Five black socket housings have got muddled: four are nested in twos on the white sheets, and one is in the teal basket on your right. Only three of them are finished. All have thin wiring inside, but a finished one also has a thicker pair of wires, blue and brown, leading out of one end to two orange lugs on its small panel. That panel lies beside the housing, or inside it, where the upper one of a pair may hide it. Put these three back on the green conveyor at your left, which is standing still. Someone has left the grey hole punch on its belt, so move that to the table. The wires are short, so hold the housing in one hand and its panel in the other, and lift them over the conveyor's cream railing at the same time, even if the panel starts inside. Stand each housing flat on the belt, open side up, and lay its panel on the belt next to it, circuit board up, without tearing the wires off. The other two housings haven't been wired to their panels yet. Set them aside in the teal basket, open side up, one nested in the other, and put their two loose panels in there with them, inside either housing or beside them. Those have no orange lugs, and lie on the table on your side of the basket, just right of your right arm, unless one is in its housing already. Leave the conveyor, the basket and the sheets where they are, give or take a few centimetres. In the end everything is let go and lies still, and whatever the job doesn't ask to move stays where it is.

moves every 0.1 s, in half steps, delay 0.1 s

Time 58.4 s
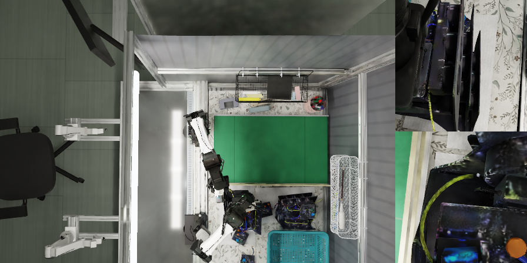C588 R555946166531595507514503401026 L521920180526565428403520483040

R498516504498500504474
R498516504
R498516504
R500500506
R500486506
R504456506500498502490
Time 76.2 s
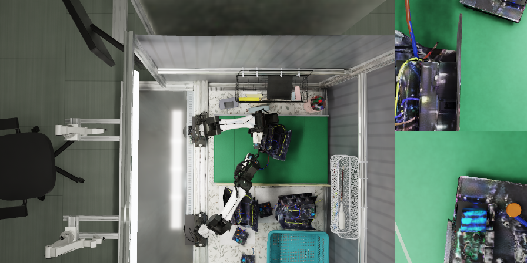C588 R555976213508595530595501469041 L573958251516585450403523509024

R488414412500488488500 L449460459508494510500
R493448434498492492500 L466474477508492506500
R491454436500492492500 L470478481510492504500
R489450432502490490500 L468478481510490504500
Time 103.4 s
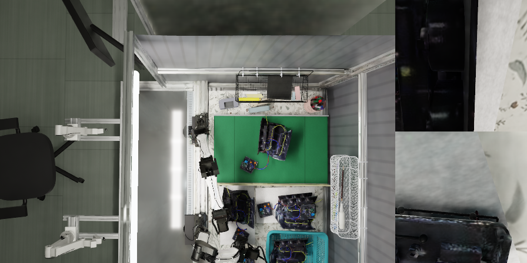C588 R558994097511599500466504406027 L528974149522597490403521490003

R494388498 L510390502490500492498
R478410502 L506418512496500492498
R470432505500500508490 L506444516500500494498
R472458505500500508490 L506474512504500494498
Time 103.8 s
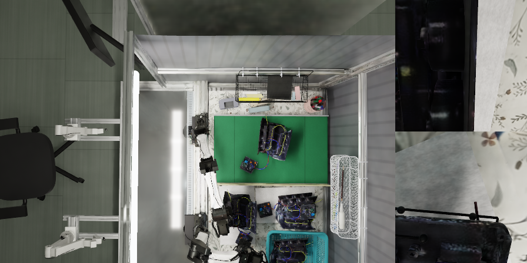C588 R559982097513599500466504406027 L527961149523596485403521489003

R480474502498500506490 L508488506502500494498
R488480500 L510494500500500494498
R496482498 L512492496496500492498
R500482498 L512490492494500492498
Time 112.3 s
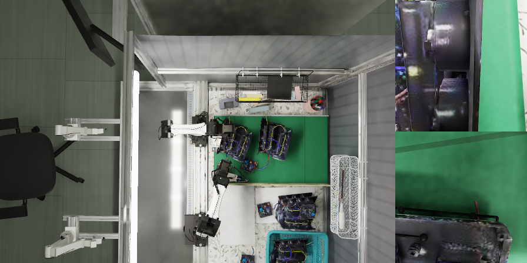C588 R529991201511599505485506401041 L525974260524596485406527520023

R500520484490500500500 L490510482488504506500
R500518484490500500500 L488510488492504508500
R500516484490500500500 L486510492496502508500
R500516484490500500500 L486510492496504510500
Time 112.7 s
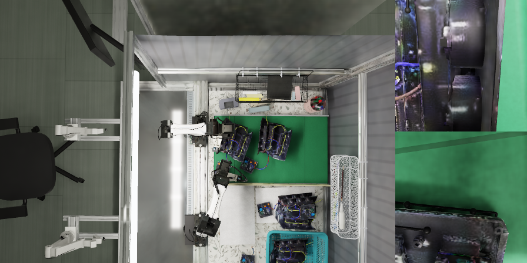C588 R529991201511599505485506401041 L525974261525596487406528520024

R500516484490500500500 L486510488492504510500
R500516484490500500500 L486512484490504510500
R500516484490500500500 L484512480488504510500
R500514486492500500500 L484512478486504510500
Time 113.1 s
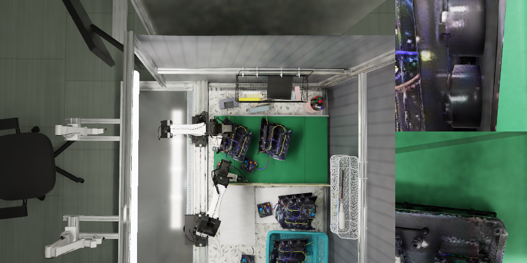C588 R529991200510599503485505401041 L525974262526596489406528520024

R500510488494500498500 L484512478486504510500
R500506492 L484514478486504512500
R500504494 L484512478486504512500
R498504494 L484512480488504512500
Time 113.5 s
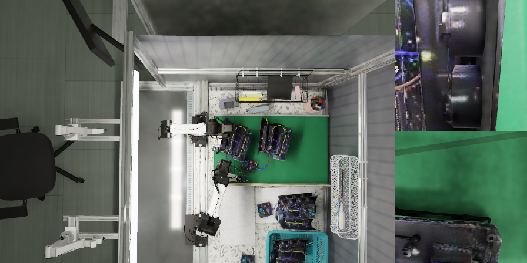C588 R529992199511599502485503401041 L525974261525596487406527521024

R498506494 L486512484490502510500
R496504496 L488510490494502506500
R496504498 L492506494
L496502498
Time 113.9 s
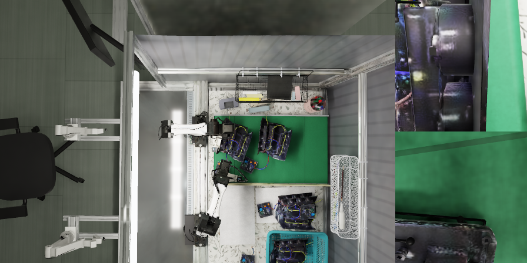C588 R529992199511599501485503401041 L523975259522596483405525521024

hold
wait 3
R500484500 L502484502
R500468502 L504468502
R502432502 L506434502500498494500
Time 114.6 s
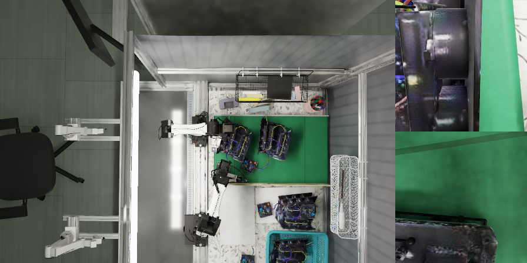C588 R529992198511599500485501401041 L523973259521596483405524521024

R504400506 L508404502498498490500
R538384503504498492500 L520398498492484488500
R566382491504494486500 L526408494486472492500
R586402476500490482500 L532438487482462496500
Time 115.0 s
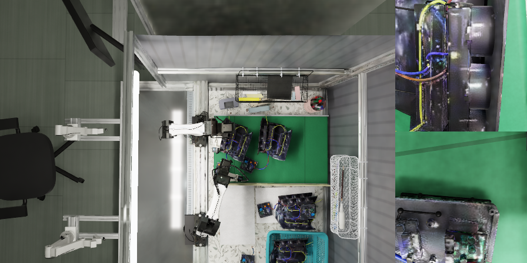C588 R531980200512599500485502401041 L526959259529594482407532516024

R597418468500490480500 L538456485480458498500
R583434472500488482500 L536470487480462498500
R582440478500486480500 L546470485480462494500
R586440482502484478500 L554468485480460490500
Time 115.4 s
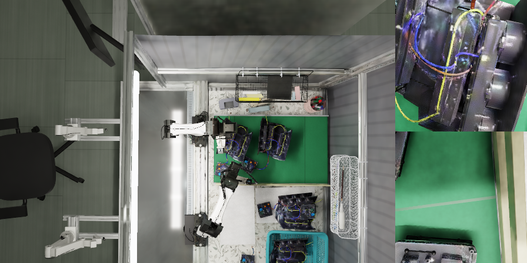C588 R546973195520598496488499401041 L529955257530593479405530494024

R582444486504486478500 L554468485482462488500
R588446484502486478500 L558466485480460488500
R592444486504486478500 L562464485478458486500
R588446490504486478500 L562464487480462486500
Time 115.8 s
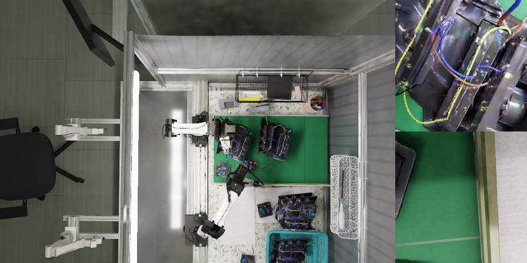C588 R558969191527596495492497400041 L534954255535591478408529474024

R590450488502486478500 L564462485480462486500
R594452488502486476500 L566460485480460484500
R588456494502488476500 L562460487480464484500
R594458492502488476500 L564460489480462484500
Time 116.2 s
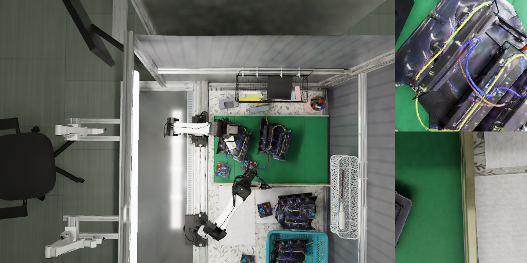C588 R567964187533594494496496400041 L539952252539589476413528459024

R598458492500486476500 L566458489480460484500
R592460494502488476500 L564458489482462484500
R598456492502488474500 L566458491480460484500
R600454492502488474500 L568456493480458482500
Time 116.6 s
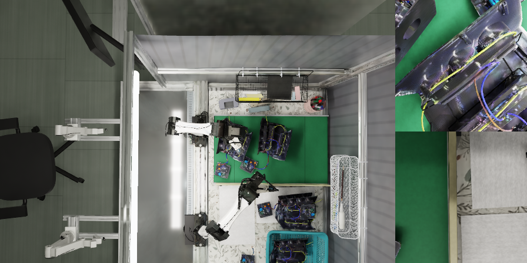C588 R578962184539592493499493400041 L544950250544586475421523443024

R594454494502488476500 L564456495484460482500
R598452490502488474500 L568454495484460482500
R600450490499488472500 L570450495482456480500
R594452492502488474500 L568452497484460480500
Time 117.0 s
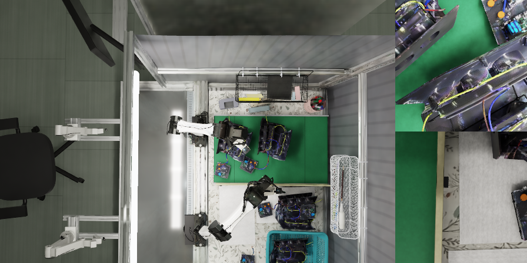C588 R590958180546588493503490401041 L550948248549584476432519429024

R600450492501488472500 L568452497482458480500
R602448488501488472500 L570450497480456480500
R594448490501490472500 L566450497482460480500
R594446490501490472500 L566448497482460478500
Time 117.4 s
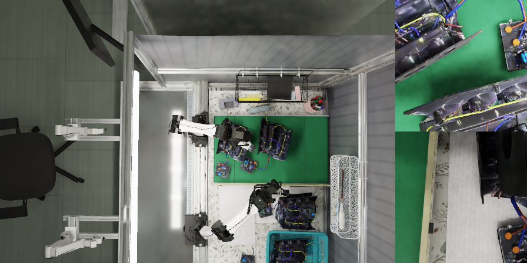C588 R602955177553585493506488401041 L556946246553582478446513417024

R588448490499490472500 L564450497484462478500
R586448490501490472500 L562448497484464478500
R576452493502492476500 L558448499486468478500
R566452493502494476500 L552452501488472480500
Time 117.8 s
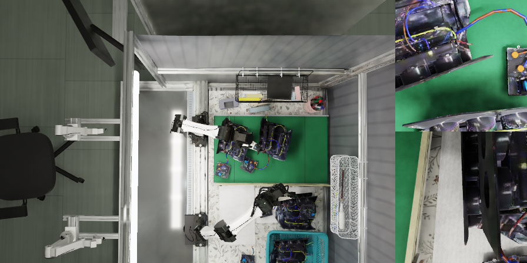C588 R611953174558581492509484402041 L561944245557579480459506409024

R560452497504494478500 L546454501490476480500
R552454497504496480500 L544454499492480480500
R550454497504496480500 L542456499492482480500
R548456497506498480500 L540456499494484480500
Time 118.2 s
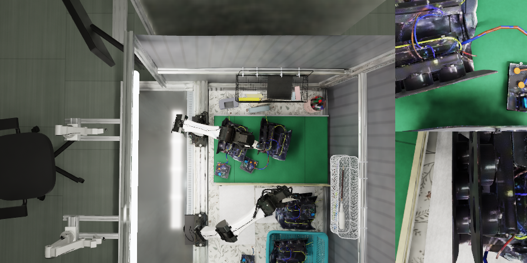C588 R615951173561579492510482402041 L563943244559578481466503406024

R546458497506498480500 L538456501494484480500
R546458497506498480500 L538456499494484480500
R546458497506498480500 L538456501494486480500
R540458501506498482500 L536458501496488480500
